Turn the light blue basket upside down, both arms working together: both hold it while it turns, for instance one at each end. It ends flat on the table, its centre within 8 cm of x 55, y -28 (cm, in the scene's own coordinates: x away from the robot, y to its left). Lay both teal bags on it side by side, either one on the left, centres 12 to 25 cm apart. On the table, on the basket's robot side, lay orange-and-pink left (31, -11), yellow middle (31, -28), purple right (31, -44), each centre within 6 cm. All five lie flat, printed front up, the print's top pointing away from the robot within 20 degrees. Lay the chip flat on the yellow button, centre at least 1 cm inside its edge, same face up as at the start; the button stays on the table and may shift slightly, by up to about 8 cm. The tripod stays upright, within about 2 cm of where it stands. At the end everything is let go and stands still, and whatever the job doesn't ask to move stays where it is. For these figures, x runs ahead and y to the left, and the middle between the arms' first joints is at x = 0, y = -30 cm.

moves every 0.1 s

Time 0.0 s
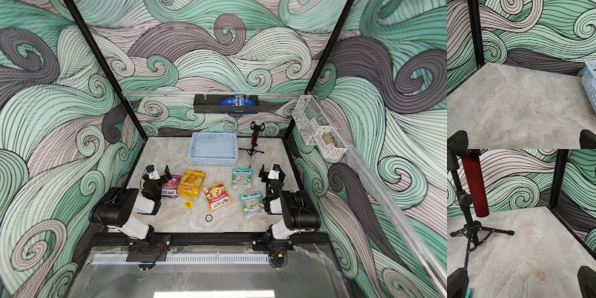C550 R576685373523505597597500477091 L407688374480510598598493520090

R491506509498495500500
R481511519496490500500
R474516528495486500480
R468517531494484500480
R465518530494483499466
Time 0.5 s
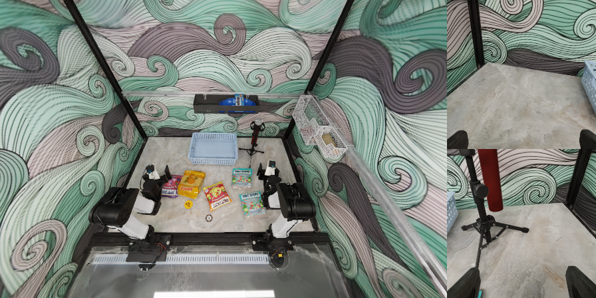C550 R570689381512510599599500488066 L407688374480510598598493520090

R464518529493482499476
R465520529493482499465
R465521529492482499477
R465523528492482498470
R464524527492482498481
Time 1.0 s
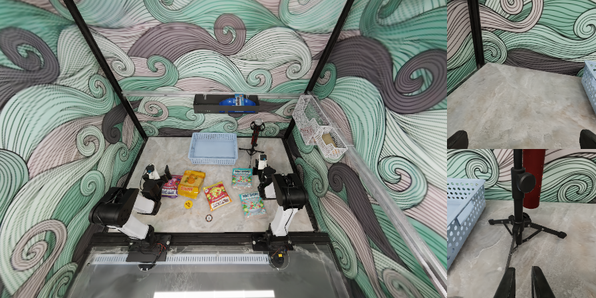C550 R558694394492517598600499508009 L407688374480510598598493520090

R464524527491482498486
R464525526491481498500
R464525526491481498500
R464527525491481498500
R463529524490481497500
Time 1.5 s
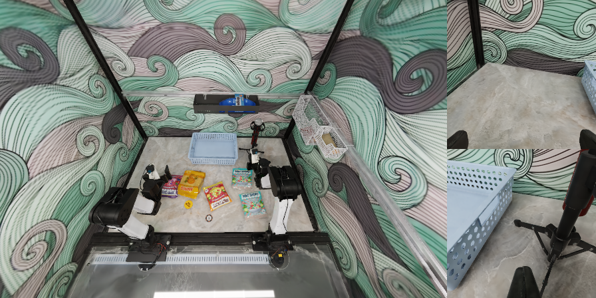C550 R548700405474523594596499527000 L407688374480510598598493520090

R463528523490481497500
R463528523490481497500
R463529522490481497500
R465526512491486498500
R467521502493491498500
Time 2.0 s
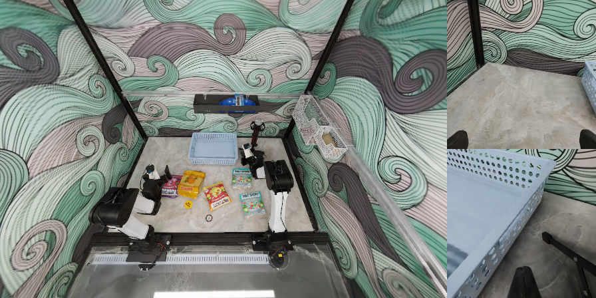C550 R535706416456531584588499547000 L407688374480510598598493520090

R471516495494495499500
R474512497496497499500
R479509500
R481509502
R480508502
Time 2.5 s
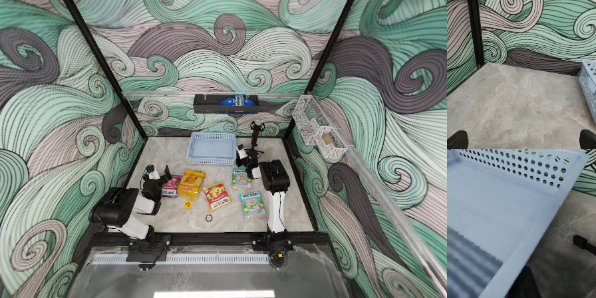C550 R525708415452534581586500551000 L407688374480510598598493520090

R479507502
R478507502
R479506503
R479506503
R479506503
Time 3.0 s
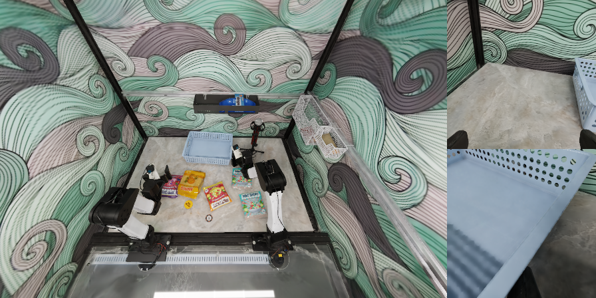C550 R518708415452534581586500551000 L407688374480510598598493520090

R480506503
R480506502
R486506502
R492506502
R506504503
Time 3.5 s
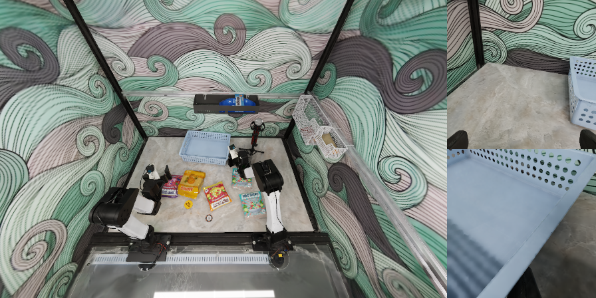C550 R513708415452535581586500551000 L407688374480510598598493520090

R515502502
R516502502
R521489501
R521477498
R514476497
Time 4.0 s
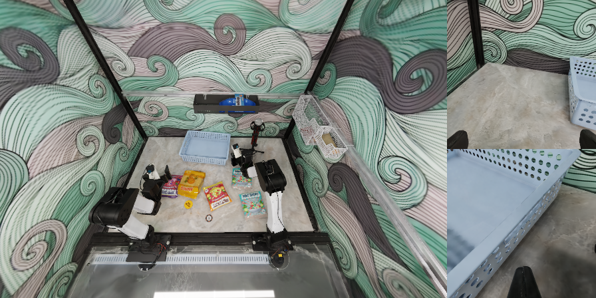C550 R520707416454536581587501549000 L407688374480510598598493520090

R507478498
R501490497
R499500496
R500500497
R500499498
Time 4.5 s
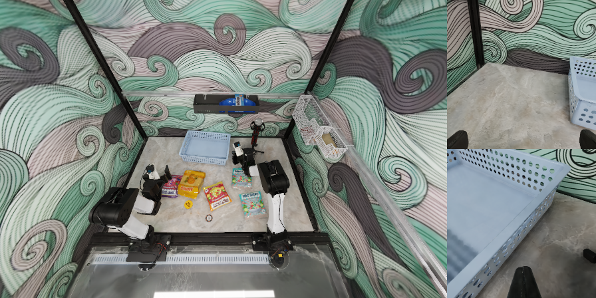C550 R520703416453535581587501550000 L407688374480510598598493520090

R500498498
R500497499
R501496500
R500495501
R501496501
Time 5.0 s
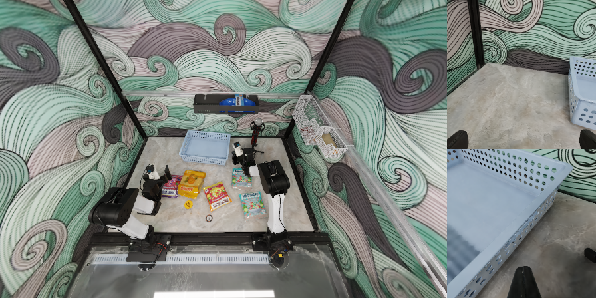C550 R520703415453536581586501550000 L407688374480510598598493520090

hold
hold
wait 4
R500500501504497496500 L502502509500506506500
R500500501507494492500 L505503518501511511500
R500500502510492489514 L507503527502516516500
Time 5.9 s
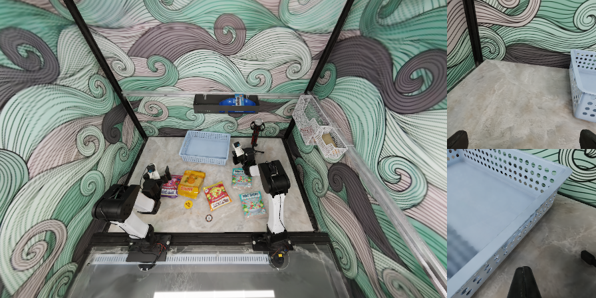C550 R521702415452535580585496553002 L407692376484513598599498517090

R499499502511490488506 L512495532506520519500
R498500503512489487506 L515489532508522520490
R498501503512489487500 L516489531509523521490
R497502504512489487509 L516491530508524522486
R497503505513488487507 L516494529508524522491
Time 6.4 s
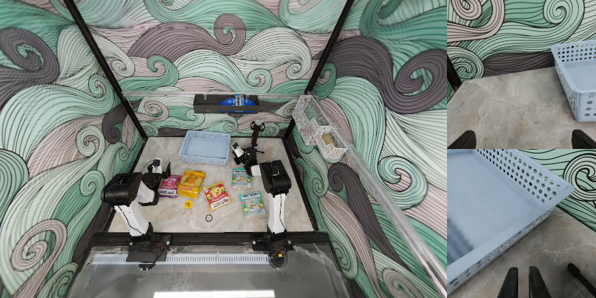C550 R521701415448532579576476561012 L409692388505508600598519494075

R497504506513488486510 L516496528507524522487
R497506507512488486507 L517500527507523522491
R496508506512488486511 L516503527506523522487
R496510506511488486507 L515507526504523522491
R496511506511489486510 L514509526504522522487
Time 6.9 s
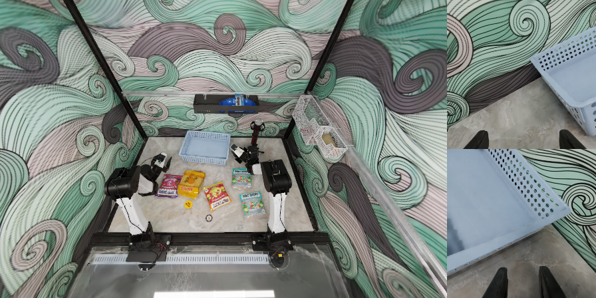C550 R522698417443529577563456564027 L412691399527503596588541474057

R496512506510489486507 L513511526503522521491
R496512506510489486509 L514515525503522521488
R497514505509489486505 L513516524503522521492
R497515505509489486500 L512516523503522520500
R497517505508489486500 L511517523503522520500
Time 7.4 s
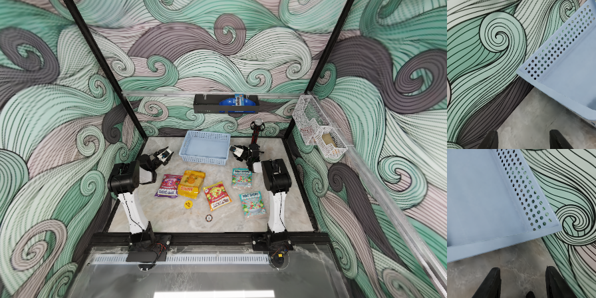C550 R521696419438527574544434561038 L416692413551506586563565458041

R496517505508488486500 L511518523503522520500
R496517505508488486500 L511520522503522519500
R495518505508488486500 L512521521502522519500
R495519504507489487500 L511522519502521519500
R495520504507489487500 L512522518502521518500
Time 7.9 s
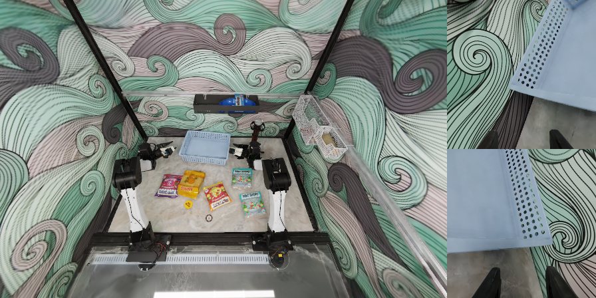C550 R520695422433526569525420554038 L419693425567514573534582453041

R495520504507489487500 L512523516502521517500
R496520503504492490500 L511523507500517512500
R496520503503492491500 L512524504499516511500
R495521502503492491500 L512523502498515510500
R496520503503493492500 L512520505500515510500
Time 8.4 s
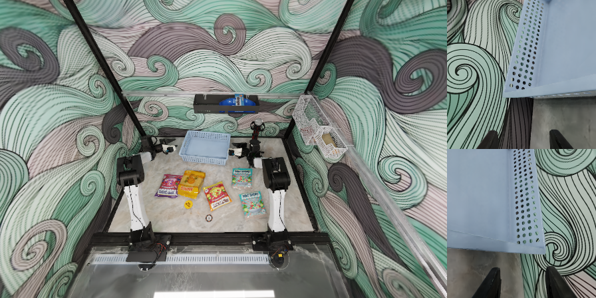C550 R519695423430527566509412546038 L420696432576523561510588455041

R497521502500495494500 L512517500499512507500
R497521501499495495500 L513517497498511505500
R497521502499495495500 L513518497497511504500
R497520502500495495500 L512516500498511504500
R497521502500496495500 L512514499499511505500
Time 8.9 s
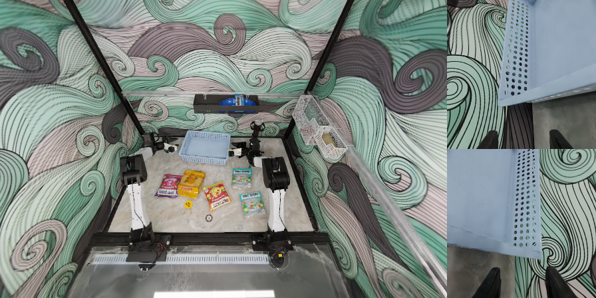C550 R519695424428528564501409541038 L422698435579529554497590457041

R497521502500496495500 L513514498499511504500
R497521502499496496500 L512513496498509503500
R497520502497497497500 L510513494497507501500
R498520501496498498500 L508512492496506499500
R498520501496499499500 L506510494496504498500
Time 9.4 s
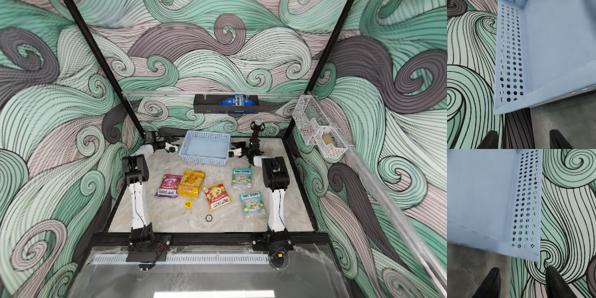C550 R518695424428529563496408538038 L424699435580533550489590458041

R498520501496499500500 L506509495497504498500
R498520501495499500500 L506507496497503498500
R499517500496499500500 L505506496498503498500
R499510499 L504503497499502498500
L502500499
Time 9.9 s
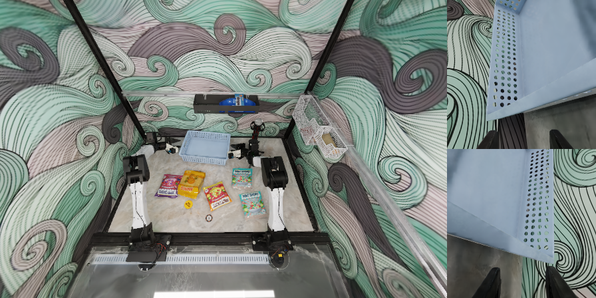C550 R518701424427532561495409542038 L425701434582532547490589456041

hold
hold
hold
R499499503 L505500503
R499499505 L510500506
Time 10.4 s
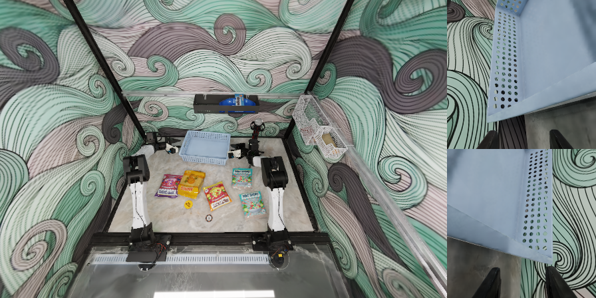C550 R518700424427531561495409541038 L426701434583532546490589456041

R495501508 L514501508
R491504508 L515502509
R488507508 L512503510
R488507508 L509503511
R489506505 L503503511499497501500
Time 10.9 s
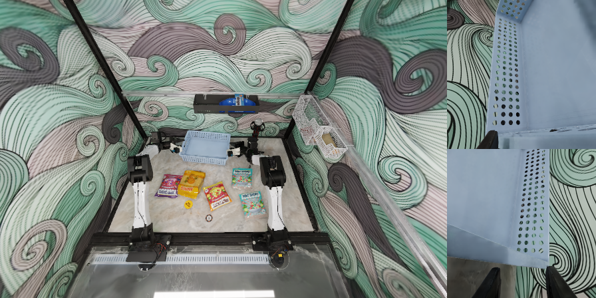C550 R517700428427530561495408540038 L433702436584531544490590457041

R489506504 L502503510499497502500
R490506504498502500500 L502503509499496502500
R490506506498502500500 L504504507498496501500
R490506506498502500500 L505505507498496501500
R490505506498503500500 L505505508498497501500
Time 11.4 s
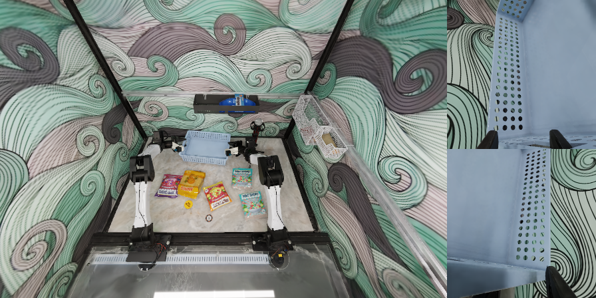C550 R514701430426530560495408540038 L435702438584531544490590457041

R492505505498503500500 L503505508499497501500
R494505503498502500500 L501503506499497501500
R496504502498502500500 L499503504498497501500
R496504501498502500500 L499502504499497501500
R496503500498502500500 L498502504499497501500
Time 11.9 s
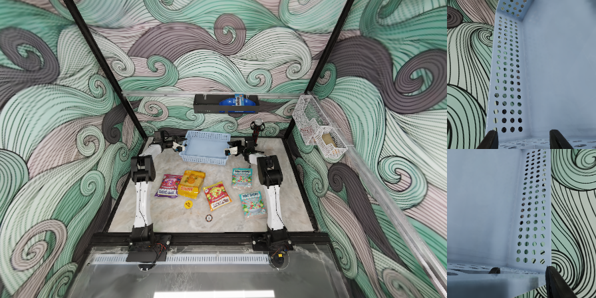C550 R512701431426530560495408540038 L436703439584531544490590457041

R496503500498502500500 L498502503499497501500
R496503500 L498502503499497501500
R498502500 L498502502
L499502501
L499502500
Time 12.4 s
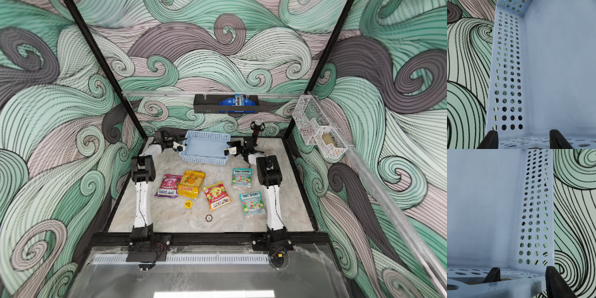C550 R511702431427531561496409542038 L436703440583531546490590457041

L499502499
L499502499
L500502499
L500502498
L499502498
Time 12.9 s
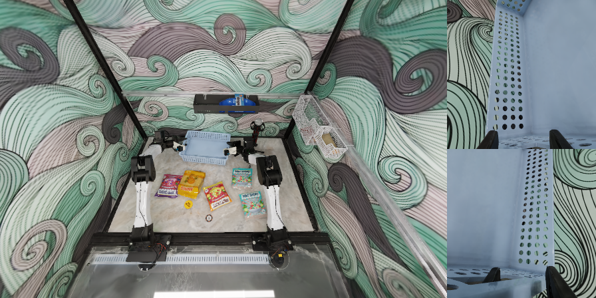C550 R511702431427531561496409542038 L436703440583531547490590457041

L500502498
L499502498
L499502498
L499501498
L500502498
L499501499
L499501499
R500492492497500502495 L500493491496500499495
